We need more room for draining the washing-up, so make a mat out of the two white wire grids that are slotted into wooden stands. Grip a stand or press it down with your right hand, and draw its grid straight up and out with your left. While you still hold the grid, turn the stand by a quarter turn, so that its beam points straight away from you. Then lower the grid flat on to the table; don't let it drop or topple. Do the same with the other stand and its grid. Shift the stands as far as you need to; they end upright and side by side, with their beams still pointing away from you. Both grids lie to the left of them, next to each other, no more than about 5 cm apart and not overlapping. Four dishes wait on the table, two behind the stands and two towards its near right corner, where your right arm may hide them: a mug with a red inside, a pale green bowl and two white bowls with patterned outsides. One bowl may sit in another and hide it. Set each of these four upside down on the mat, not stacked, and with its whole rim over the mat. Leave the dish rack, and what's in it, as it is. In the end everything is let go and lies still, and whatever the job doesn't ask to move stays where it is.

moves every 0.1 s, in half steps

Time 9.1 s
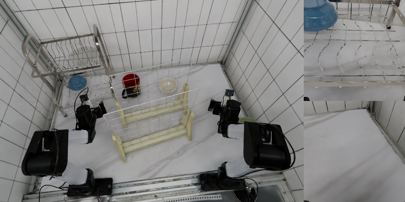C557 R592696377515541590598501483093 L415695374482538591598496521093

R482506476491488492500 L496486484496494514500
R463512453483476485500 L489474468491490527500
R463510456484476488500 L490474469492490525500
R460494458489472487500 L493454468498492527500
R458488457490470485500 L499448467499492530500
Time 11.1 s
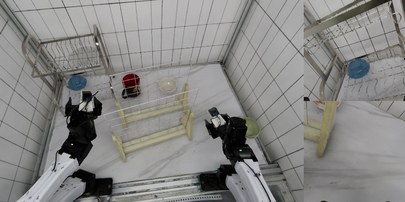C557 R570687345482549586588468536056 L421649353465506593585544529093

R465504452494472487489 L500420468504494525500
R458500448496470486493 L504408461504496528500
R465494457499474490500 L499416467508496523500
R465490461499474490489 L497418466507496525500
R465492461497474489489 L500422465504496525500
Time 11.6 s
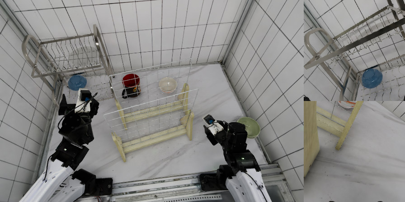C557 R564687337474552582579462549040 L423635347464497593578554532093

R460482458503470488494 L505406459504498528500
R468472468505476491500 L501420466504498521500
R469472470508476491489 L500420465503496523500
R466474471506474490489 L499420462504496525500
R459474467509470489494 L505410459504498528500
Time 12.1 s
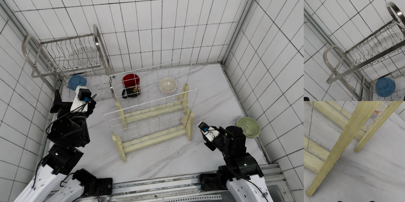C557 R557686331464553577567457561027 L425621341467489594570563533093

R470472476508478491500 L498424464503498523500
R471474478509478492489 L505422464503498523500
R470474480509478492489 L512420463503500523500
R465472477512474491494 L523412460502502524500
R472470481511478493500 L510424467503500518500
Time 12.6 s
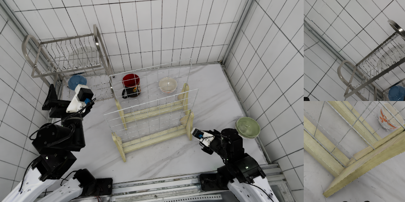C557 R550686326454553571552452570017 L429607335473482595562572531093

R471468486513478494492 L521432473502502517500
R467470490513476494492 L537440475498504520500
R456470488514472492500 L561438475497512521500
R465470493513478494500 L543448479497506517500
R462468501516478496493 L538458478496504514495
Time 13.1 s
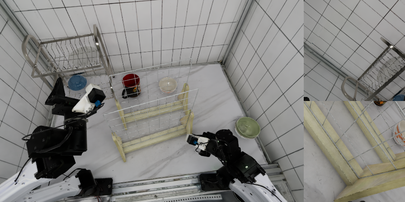C557 R543686322446555563537448577004 L441598331485481597554580524092

R459468506518478497493 L545466475495508513495
R448470507518472497500 L564468473494514515500
R454470508517478498500 L549474480496510511500
R454474512517478498500 L546484481495508513500
R446476513518476497500 L549490475493510512500
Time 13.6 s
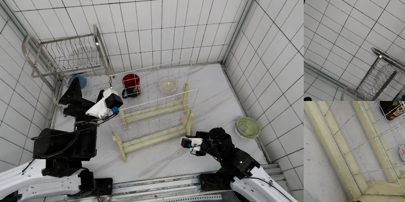C557 R535687322440556557522443579000 L454597327496484599547587516088

R438484515517472494500 L564490470493514512500
R448482514515476497500 L550490478495510509500
R446478517519478499500 L549500480494508510500
R436476518521474500500 L551504476494510510500
R425484517520468498500 L565508471496514511500
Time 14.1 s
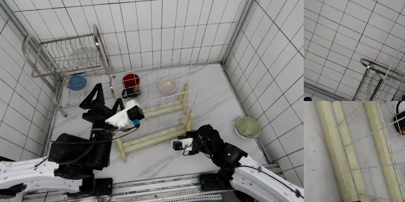C557 R526692323437561548504440580000 L469600322508489599537593507088

R439482518516474500500 L548504477496510507500
R434476522518474501500 L549512480498508508500
R426476524517472503500 L549518480498508508500
R413484526516470500500 L561528478498510511500
R430486522513474501500 L551526484498508511500
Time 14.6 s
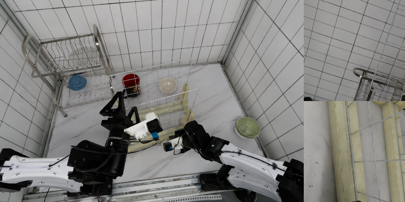C557 R517699326437567539486441579000 L482605318515492598529596503088

R437488517511478502500 L548538489500508512500
R439482518510480506500 L548550493500506512500
R435494516506480501500 L559564495500508516500
R447494511505482503500 L552552493500508512500
R461484507506486506500 L549554499499508509500
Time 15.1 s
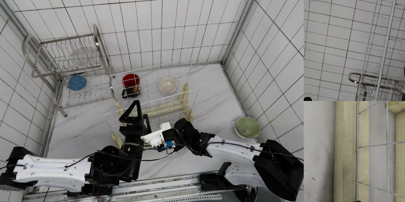C557 R510703328437570534476441577000 L490616317517494598517598503088

R471472506506490510500 L546558504499510509500
R474470506506492510500 L553570508500510512500
R476472505504494509500 L544560507500510512500
R477474503504494509500 L539558513500508512500
R477476503502494508500 L530550515499506509500
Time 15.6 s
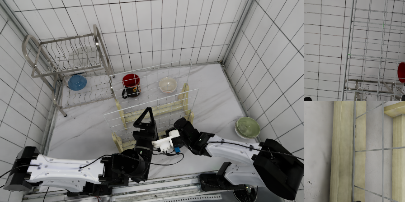C557 R509702328435568534476440576000 L498628318521496598507600502088

R482480503503496506500 L529550517498504508500
R488488500 L528548516498504508500
R495498497 L523540511499504506500
L517532510
L514526508499504502500
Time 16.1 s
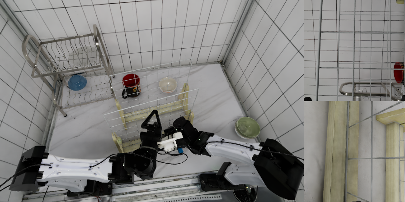C557 R506699328433566533476438575000 L501636321522499598499600501088

L511518509498502499500
L509516508498502499500
L511518509
L511520509499502502500
L511522509
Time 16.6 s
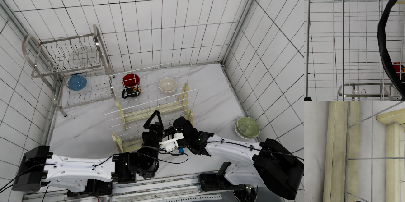C557 R506699328433566533476438575000 L502639322522500598497600501088

L509514505
L507506504
L505502503
L503500502
L503500502
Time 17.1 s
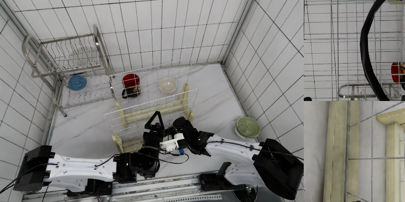C557 R506699328433566533476438575000 L503641322522500598496600501088

L503502502
L503502502
L503502502
hold
hold
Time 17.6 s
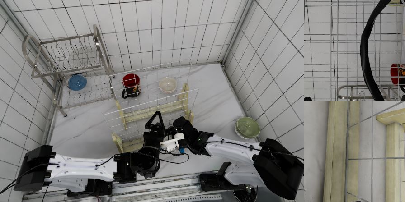C557 R506699328433566533476438575000 L503641322523500597498600501088

hold
hold
R496502507502502504500 L498498508500502500500
R492502514506504506500 L499498513500504500500
R494522510504504505500 L488498528
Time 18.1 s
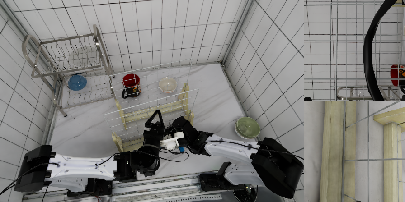C557 R505700329432565535478437574000 L503641324523500597498600501088

R500536504 L484498532
R503538499 L483496525500502500500
R503530499500502500500 L483490520
R502518501 L487490518500500500500
R503516499 L485492517
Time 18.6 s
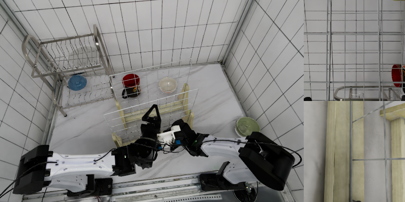C557 R505706330433565535478437574000 L501641330522500598498600500088

R507520495 L490494510
R507522495 L493494505
R508522493498500499500 L492494502
R510522494 L491492504
R510520494498500496500 L490492501
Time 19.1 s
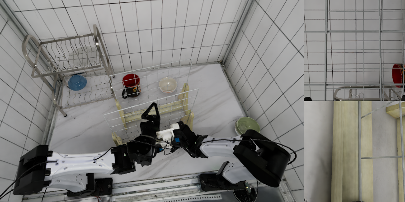C557 R506709329433565535478437575000 L500642332522500598498600500088

R510520494 L491492499
R511518493 L492492498
R511518493 L492494498
R514518492496500495500 L492494498
R514518492496500495500 L494494499
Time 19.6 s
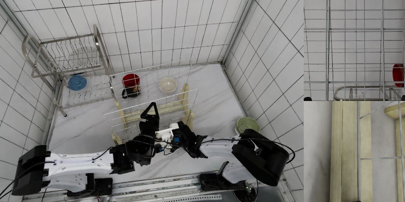C557 R506709330432564536479436574000 L499641332522500597498600500088

R512518491496500495500 L497496498
R512518491496500495500
R512518491494500494500
R512518491494500494500
R512518491494500494500
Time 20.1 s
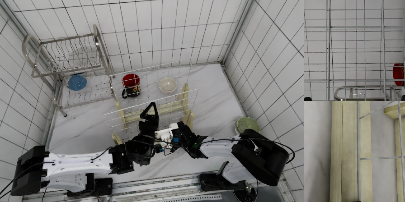C557 R506709329432564536479436574000 L499641332522500597497600500088

R510518490494500494500
R510518490494500494500
R510518490495500493500
R509516492494500494500
R509516492494500494500
R508514493496500495500
R507514492496500495500
R508514493496500495500
R508514493496500495500
R508514493496500495500
R507512492496500495500
R507512492496500495500
R508512493496500495500
R508512493496500495500
R508512493496500495500
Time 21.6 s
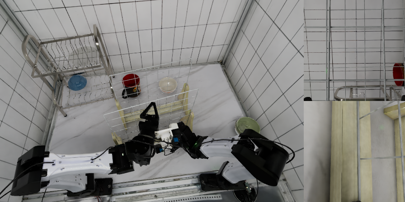C557 R506709329432563537480435573000 L499641332522500597497600500088

R507512492496500495500 L500498500501498498460
R508512493496500495500 L500500500501500498460
R508512493496500495500 L502500501501500498460
R508512493496500495500 L501500503500500500460
R507512492496500495500 L502500501500500500460
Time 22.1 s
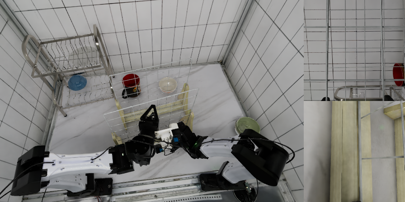C557 R506709329432563537480435573000 L499641332522500597498600500053

R507512492496500495500 L502500501501500498460
R508514493496500495500 L501496498
R507518495496500495500 L500490500
R508520493496500495500 L502480501
R508522493494500494500 L502468501
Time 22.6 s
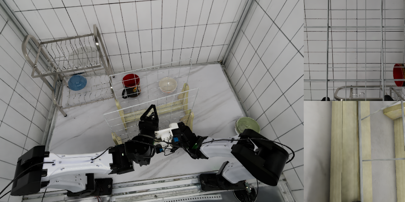C557 R506709329431563537480435573000 L499640332522500597498600500053

R507522492494500494500 L502448501
R507522492494500494500 L500428500503500499490
R507520492494500494500 L497414501
R508520493495500493500 L496400500503500495490
R511522493493500492500 L494384499504500493490
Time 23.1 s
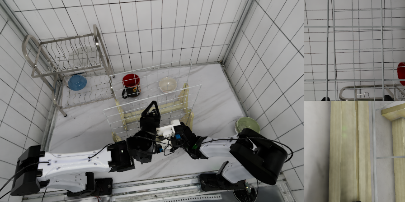C557 R505709330430561537481434572000 L500634332521502598495600499053

R512524491492500491500 L492376498504500493490
R513524489492500491500 L489376498504500493490
R512524488492500491500 L488376497504502493490
R513524489492500491500 L489374496505502491490
R514522492492502491500 L489374496505502491490
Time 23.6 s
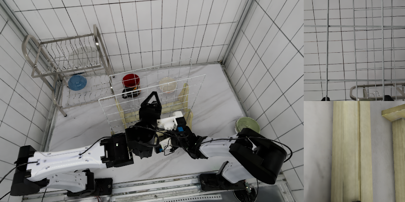C557 R505709330430561537480434573000 L500619333521502598495600499053

R514522492493502492500 L489368496506502490490
R512522491493502492500 L490380497505502491490
R513522489493502492500 L497404498
R514522492493502492500 L503418499
R514522492493502492500 L504420500
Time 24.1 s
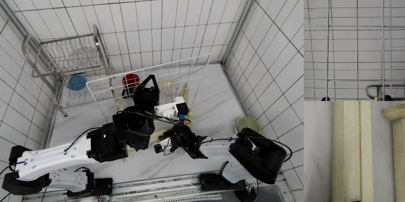C557 R505709330430562537480434573000 L499599333521499598498600501053

R515522490493502492500 L501414498
R515522490493502492500 L501414498
R516524488492502491500 L504422498
R516518488492502491500 L482450508495506509490
R518510489490502490500 L457474519493508512490
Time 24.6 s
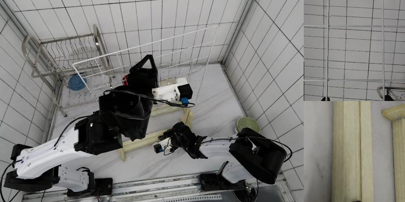C557 R505709330431562537480434573000 L498581333522497598503600502053

R519510488490502490500 L454496519491510511490
R516494488492502491500 L436498523491510508490
R512480488493500492500 L426492520490512501490
R508464493496500495500 L414490521489514498490
R503464499 L433488512493512496490
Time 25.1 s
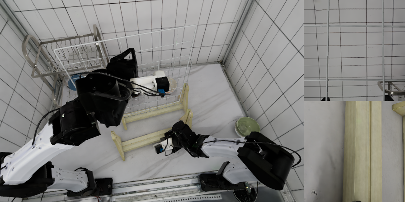C557 R509711326437572531474443578000 L484581340522503597497600497053

R493446508 L438492508490514497490
R468406528516500516500 L440496507490514497490
R448368546527500529500 L429500514488514497490
R436364558533502535500 L446500506492512498490
R434376559533500538500 L475494492495512497490
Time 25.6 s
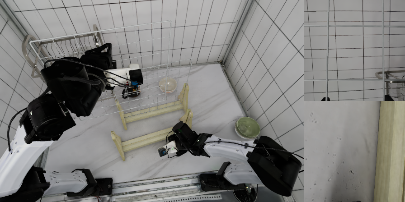C557 R515712321447582523468456584000 L470581344524508597497600492053

R436390558534500536500 L499494486496514495490
R434382559531502534514 L477498496493512496490
R429378563533502538508 L475498499495508497490
R425376565535502539506 L476492498496504495490
R427382562536500542500 L492486486500506493490
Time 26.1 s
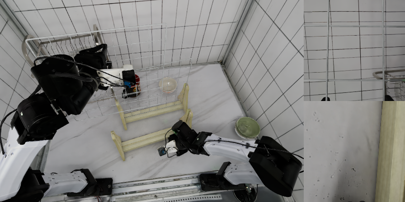C557 R516712321449584521467459585008 L467582345526511596496599489053

R429386563537500540500 L498486487500506493490
R426384563538500543500 L497488489501506494490
R425382565538500543500 L494488490501504494490
R428382560533500538500 L465488496499504495490
R439396550524500530500 L437492505496502495490
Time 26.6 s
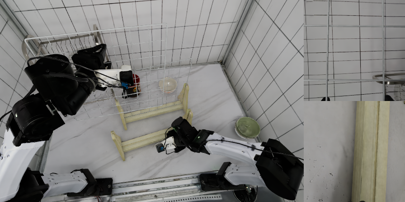C557 R511703325443578526471451582008 L464581345529512595498599489053

R454426536516500521500 L440494507495502497490
R465456524502502508514 L442500501494506499490
R471470518493502500514 L448508502491510499490
R467474520488504497509 L435514508487508502490
R467482518483504493517 L430516505486510501490
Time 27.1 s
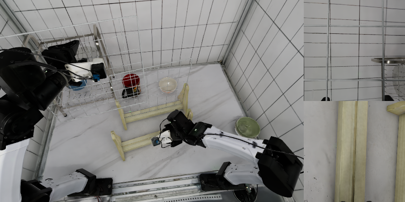C557 R508696328446580524472456585025 L446580347524514596502599485053

R470490512478504490517 L437514501487514502490
R472494509477502491509 L451520501487516502490
R472494509477502491516 L457526503486520504490
R471496506476502490516 L454528508485520503490
R470496508477502491509 L447526508487518502490
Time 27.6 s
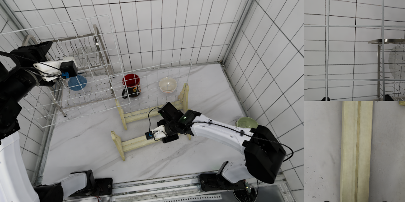C557 R505695329458590511470475592052 L427581347521519596504598480053

R469498510476502493517 L448526507488518500490
R472500509476502493517 L447526504489518498490
R471500511478504494510 L442524504491516499490
R473500510483502497500 L460522505494516499490
R473506510487502499510 L465524505492516498490
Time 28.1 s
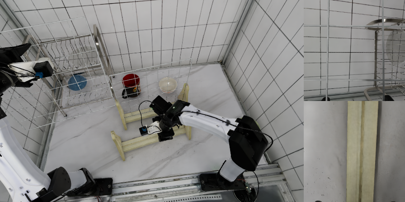C557 R503694328468595498470492595071 L412583348521522595505597476053

R474510513487502502510 L467524504493514496490
R469514517489502503506 L463522504495510497490
R468514519491502504500 L467524504495510497490
R470518520496502507500 L484520504495510497490
R476522518499502509500 L495516504495510497490
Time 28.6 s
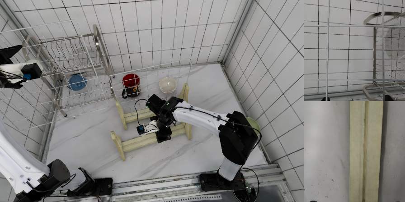C557 R502696328472596491471500596078 L405584348523522595506597476053

R476524518501502510500 L502514504495508497490
R476528518501500510500 L503514502495506497490
R477532516501500510500 L500516504495506497490
R478534517501500510500 L499518506495504497490
R478534517503500511500 L497516505495504497490
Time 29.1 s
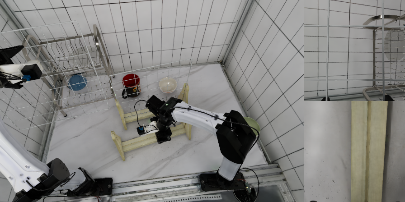C557 R502699328474596490471502596078 L406584348526523594505597475053

R477530519502500513500 L495514504
R477526519504500514500 L496512502
R476520518504500514500 L499506502
R476518518505500512500
R476516518505500512500
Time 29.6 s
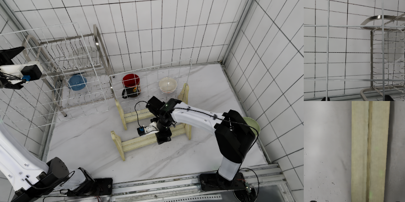C557 R502700328474596489471503596078 L405585348526524593505596474053

R476516518505500512500
R478514517503500511500
R481508517504500509500
R484500516505500507500
R488498509505500507500
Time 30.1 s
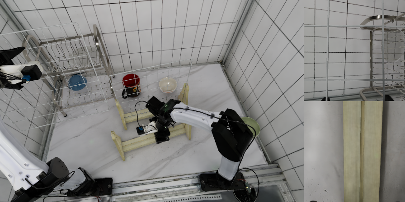C557 R500703330470595490471501596078 L405586348526524593506596473053

R493498505
hold
R499496502
R502496501
R502496501
R502496501
R503496499
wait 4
R494506506502500501500
R488516512504500505500
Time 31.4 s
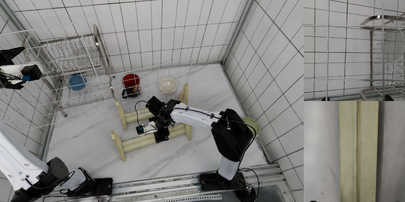C557 R499703330468594491471500596078 L405586348526524593506596473053

R490532513
R494544510
R496548507
R495546504499500497500
R495542504
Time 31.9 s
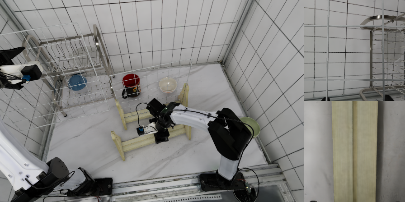C557 R499708331467594492472498596078 L405586348526524593506596473053

R497538501
R498536499
R501534498
R500534500498498496500
R501534498
